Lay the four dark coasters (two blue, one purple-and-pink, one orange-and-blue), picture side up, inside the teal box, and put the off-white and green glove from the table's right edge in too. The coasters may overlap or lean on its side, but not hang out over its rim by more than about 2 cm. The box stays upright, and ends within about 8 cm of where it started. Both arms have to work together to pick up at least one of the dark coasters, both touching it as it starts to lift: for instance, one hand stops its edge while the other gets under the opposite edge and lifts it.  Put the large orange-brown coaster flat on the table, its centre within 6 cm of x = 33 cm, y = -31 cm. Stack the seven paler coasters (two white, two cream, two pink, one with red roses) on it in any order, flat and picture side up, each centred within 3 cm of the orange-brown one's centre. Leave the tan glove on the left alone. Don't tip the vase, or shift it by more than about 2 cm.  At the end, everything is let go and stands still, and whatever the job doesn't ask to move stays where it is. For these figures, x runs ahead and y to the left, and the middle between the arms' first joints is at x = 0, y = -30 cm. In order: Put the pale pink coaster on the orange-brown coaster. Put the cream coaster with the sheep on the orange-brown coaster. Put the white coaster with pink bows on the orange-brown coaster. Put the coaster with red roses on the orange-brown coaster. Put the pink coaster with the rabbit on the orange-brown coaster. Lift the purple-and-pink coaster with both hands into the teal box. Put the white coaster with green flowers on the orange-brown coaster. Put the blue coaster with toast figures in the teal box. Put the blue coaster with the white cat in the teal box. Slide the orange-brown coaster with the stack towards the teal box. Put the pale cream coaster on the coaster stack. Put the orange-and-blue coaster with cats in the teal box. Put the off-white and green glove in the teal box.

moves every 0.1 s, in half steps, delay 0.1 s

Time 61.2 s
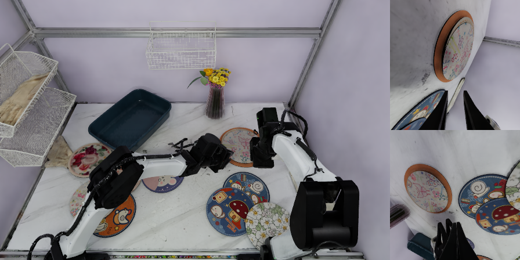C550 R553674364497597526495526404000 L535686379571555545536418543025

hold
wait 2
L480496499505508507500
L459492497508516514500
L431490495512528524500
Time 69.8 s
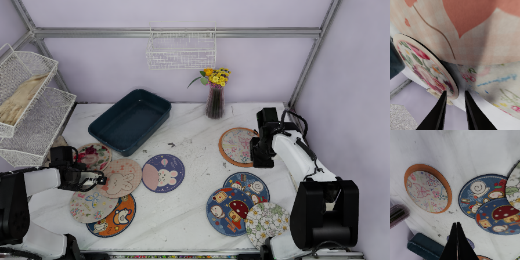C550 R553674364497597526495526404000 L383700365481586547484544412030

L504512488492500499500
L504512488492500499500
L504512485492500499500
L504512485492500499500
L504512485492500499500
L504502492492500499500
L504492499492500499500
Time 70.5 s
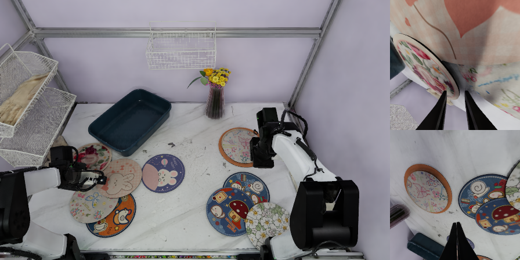C550 R553674364497597526495526404000 L383700365481586547484544412030

L506494508493500497500
L508494514
L509492523
L509494528
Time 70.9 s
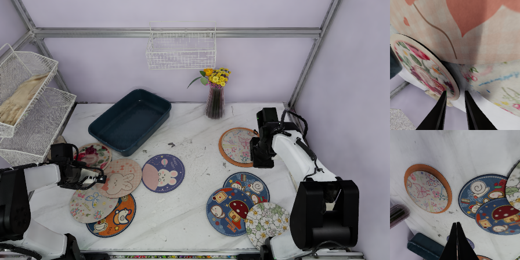C550 R553674364497597526495526404000 L383700366482589543484540410030

L511488534507502500500
L509484538512502499500
L508478533520502498500
L510472535529502497500
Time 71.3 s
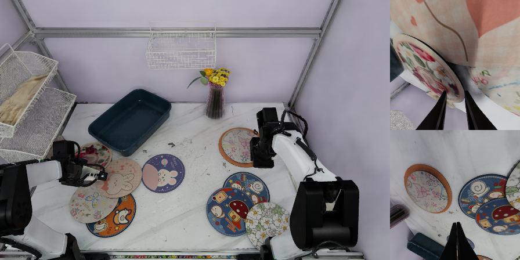C550 R553674364497597526495526404000 L383700369482588543484541410030

L512462531540502494500
L511450529548502491500
L513438532554504489500
L509424538556502490500
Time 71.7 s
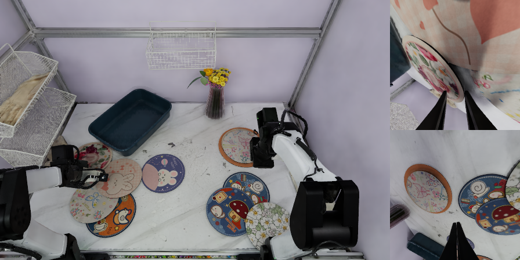C550 R553674364497597526495526404000 L385700368485583554485552416030

L504412544560500492500
L499400552566500493500
L494392555570498495500
L495382559574498497500
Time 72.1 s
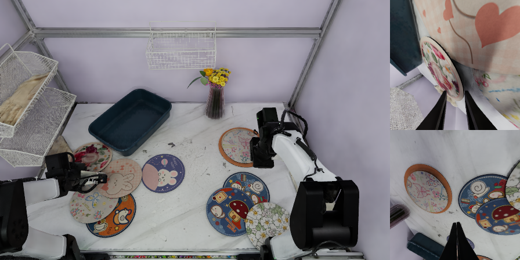C550 R553674364497597526495526404000 L385696368489573567489566426030

L497388563569498498500
L499396562562500498500
L499408562552500501493
L502422559542500500493
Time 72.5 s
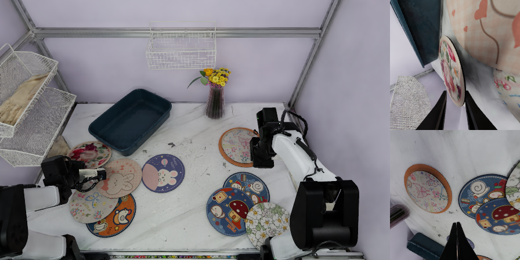C550 R553674364497597526495526404000 L386690373490560580492579439027

L502438548533500502485
L500444539530502501488
L500448532527502503483
L502456523524502503488
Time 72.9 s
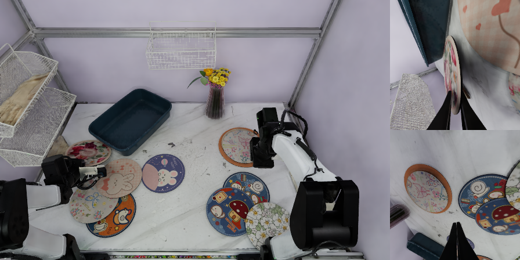C550 R553674364497597526495526404000 L385688376490555583492583444008

L508472511514504500494
L514512488494504495500
L517516459487506492500
L519518429482508488500
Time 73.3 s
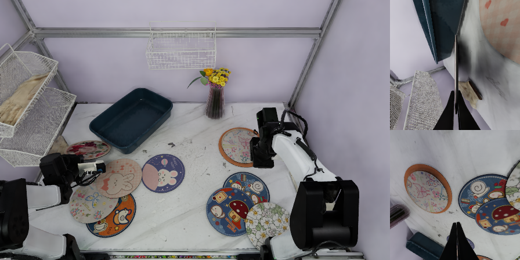C550 R553674364497597526495526404000 L385684378490549587491586451003

L520520420481508487499
L509494433490504492499
L497466451500502497499
L489438459511498502499
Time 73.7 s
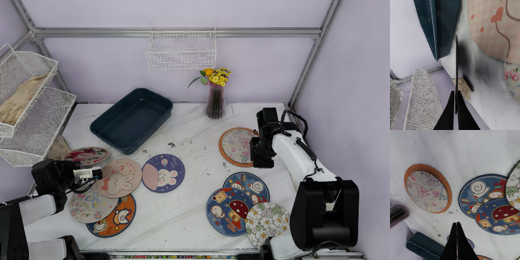C550 R553674364497597526495526404000 L386682368493552585494585447003

L481412469522496507499
L489422488523500508499
L496442501517502507499
L500462507513504505499
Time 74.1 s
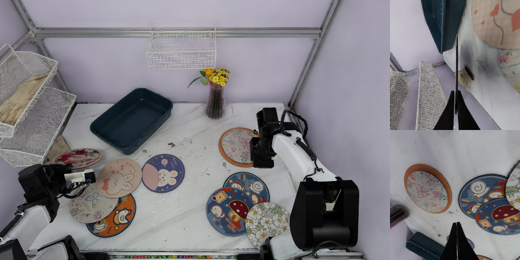C550 R553674364497597526495526404000 L383676362491549586495587450003

L498462511513502505499
L498456514517502507499
L496452515517502507499
L496452515517500507499
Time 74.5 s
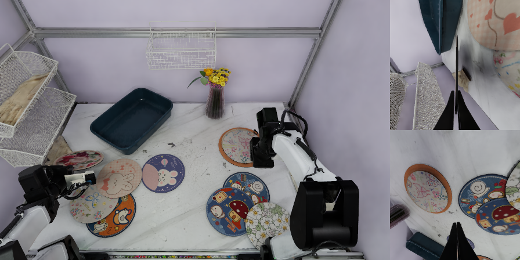C550 R553674364497597526495526404000 L384677362492550586495586449003

L496458515517500507499
L495466513513500505499
L497478509508500504499
L499486506
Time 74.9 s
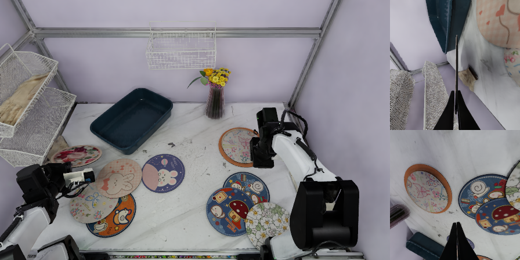C550 R553674364497597526495526404000 L383672363490545589493589455003

L500492503
hold
hold
hold
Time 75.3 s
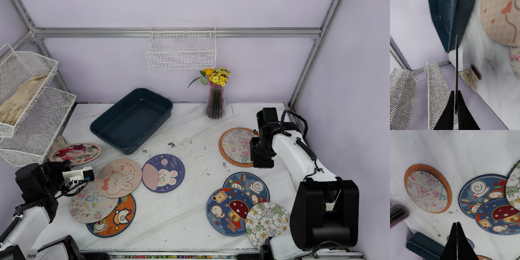C550 R553674364497597526495526404000 L383671364490543590492589456003

hold
R510488493501492494500 L495492472497492500499
R520476486505486489500 L493480444497484500499
R521474488505486489500 L493484444497484500499
R528470481508480487515 L498498433492482496499
R534472476507476485515 L497502426489478495499
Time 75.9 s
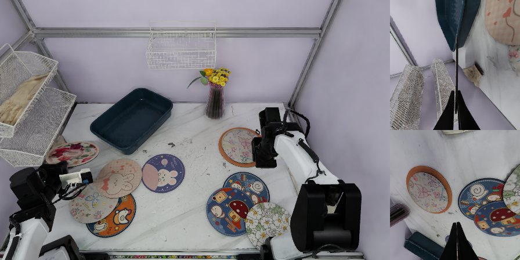C550 R556672363499596528500528404003 L385664357488539591492591460003

R540474470507472483512 L501498414488476496499
R530480477504478485500 L498506433488480496499
R529486475504476485516 L510508442487488495499
R532492473506472484515 L527506445486496498499
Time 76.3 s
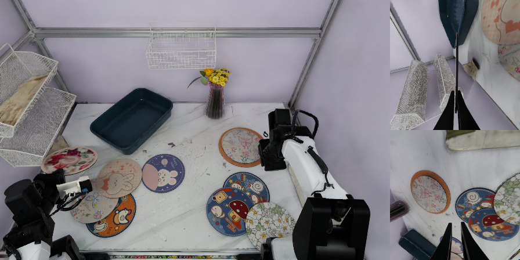C550 R561669360502595530511529405021 L387660347483538591493591460003

R542492469507470483508 L546498436489502498499
R546494468511466480500 L565502443488516496499
R548498474511462478500 L569520449483522493499
R538504481511466480500 L553532461480518492499
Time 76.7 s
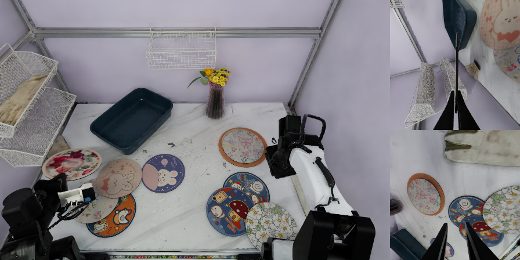C550 R568670353506595531524529407029 L398654339492535593487592464003

R521498495510472486500 L557530470482524495499
R506492508509480491500 L559524476486528498499
R499488513509486496500 L568516482492534499499
R498488511508490497500 L570510485493536497499
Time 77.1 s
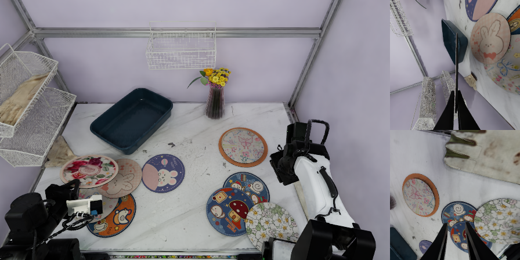C550 R571671352508594533533528410029 L410656336513540591480591463003

R499490508509494499500 L571508494494534499499
R499490508509494499500 L575508499496534498499
R497490507507496500500 L548508506497520500499
R499494506 L546504514499514498499
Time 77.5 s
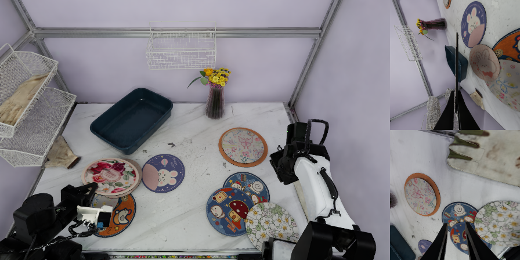C550 R571670352508593535536530412029 L425656333536541584471590468003

R498498504 L556508517499514498499
L569512518499520498499
L574514522499516498499
L571514528502512496499
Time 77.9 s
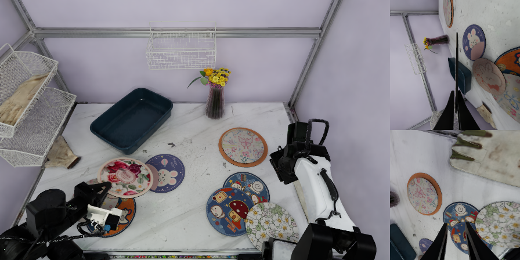C550 R571670353507593536537531412029 L434656334546542578467590472003

L583512528502514496499
L556510524504506495499
L557504526505502494499
L563502527507500493499
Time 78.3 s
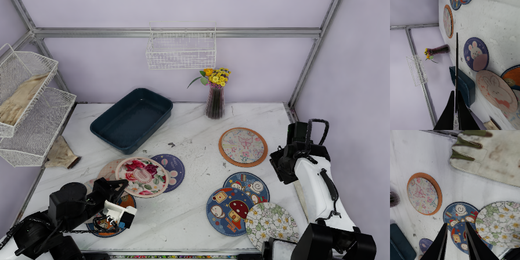C550 R571670353507593536537531412029 L446657337553542574464590475003

L579510530505502494499
L556510524503498493499
L554502528506494491499
L561496531506494488499
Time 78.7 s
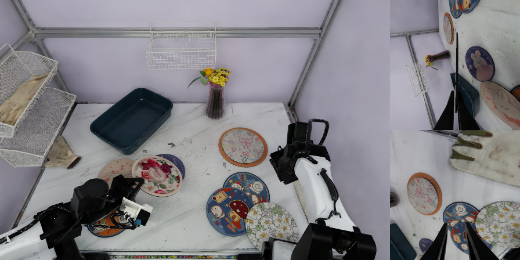C550 R571670353507593536537531412029 L457661340555543571462589476003

L577496534506494488499
L555494530505494489499
L556482532508492487499
L562472537512490482499
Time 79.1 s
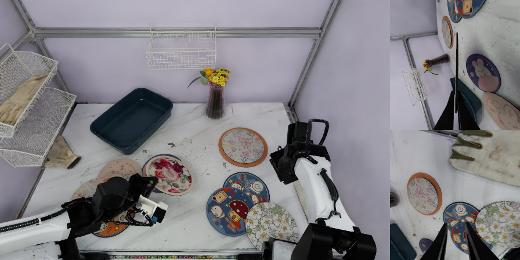C550 R571670353507593536537531412029 L467664343556544571461589476003

L582484540509490484499
L558490530506490488499
L553488531506488488499
L560486537507486485499
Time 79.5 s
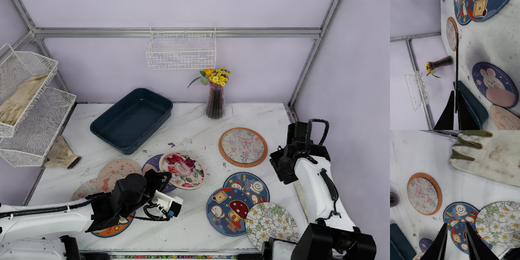C550 R571670353507593536537531412029 L478664348556540572464590477003

L574498543506486488499
L551502531503488491499
L549502532503486491499
L554500536505484489499
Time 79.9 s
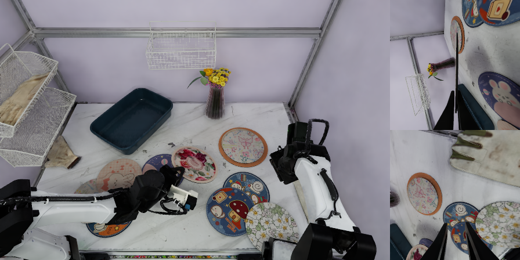C550 R571670353507593536536531412029 L489665353554538575467592478003

L571510543503482491499
L547512533503486493499
L543514534503484493499
L548514537503482493499
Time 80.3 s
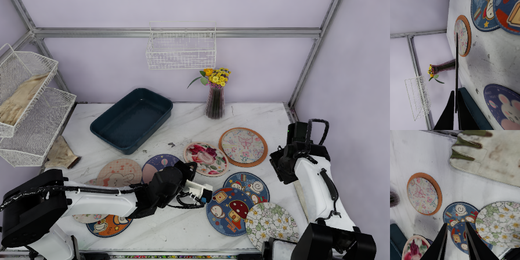C550 R571670353507593536536531412029 L499666358552535578471593478003

L566520546503482493499
L546520531501486494499
L539522531502486496499
L544524535502484496499
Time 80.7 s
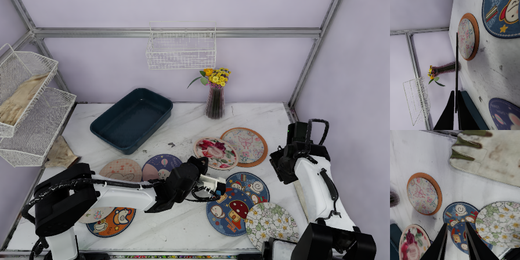C550 R571670353507593536536531412029 L509668364548533581474594477003

L562528547502484496499
L544528532499488498499
L539532531498490501499
L541538537498490504499
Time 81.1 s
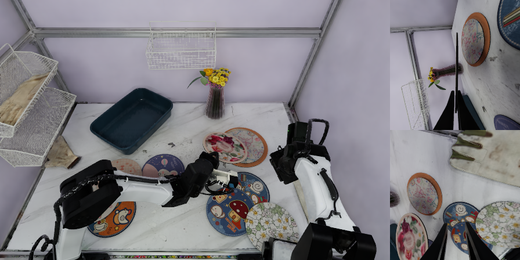C550 R571669353507593536536531412029 L519668370546530584478595478003

L556546549498490504499
L534550535495492506499
L530556535494492509499
L533554543494490509499
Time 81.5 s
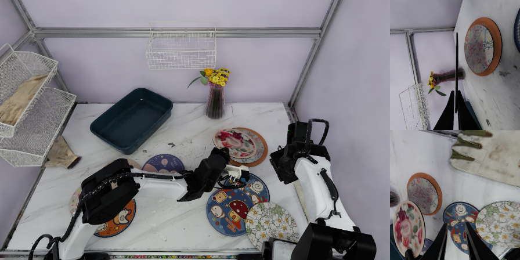C550 R571669353507593536536531412029 L528670376546529584479595479003

L550556558495490506499
L526556545496490508499
L519564548494490509499
L522566553494488512499
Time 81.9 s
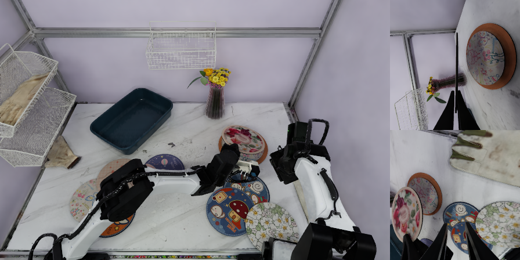C550 R571670353507593536536531412029 L538673382545528585480596479003

L540564565494488509499
L522560548494490509499
L497578527492490510499
L479592512492492513499
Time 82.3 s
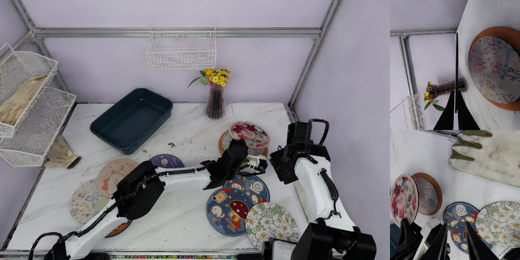C550 R571670353507593536536531412029 L545676389544528586481596479003

L481588511494492509499
L482584510496492508499
L482562510496492505514
L484542511498492504513
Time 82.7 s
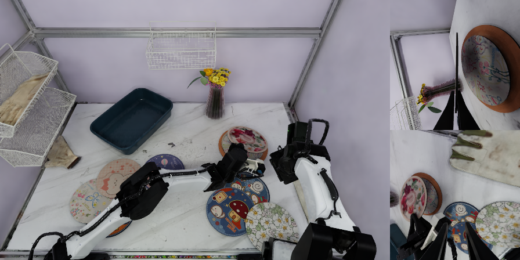C550 R571670353507593536536531412029 L545683389543531585478595477005

L482548510486492512515
L480564507474492523505
L481574508466492528509
L480590507462494534506
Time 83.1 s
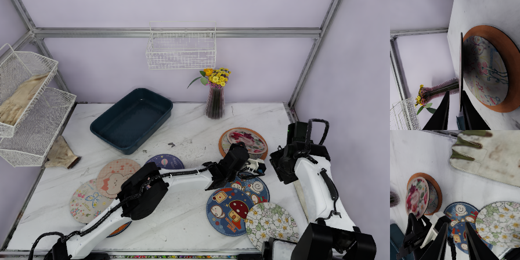C550 R571670353507593536536531412029 L546681390541536584476593472022

L465598495467494530500
L451604478473496528500
L443598467478496525500
L442568462485496517500
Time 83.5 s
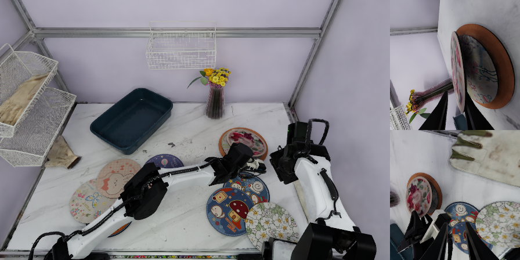C550 R571670353507593536536531412029 L542694388535550579466585461025

L449518462491496511500
L446506457492496513500
L461504469494496509500
L476488476496496505500
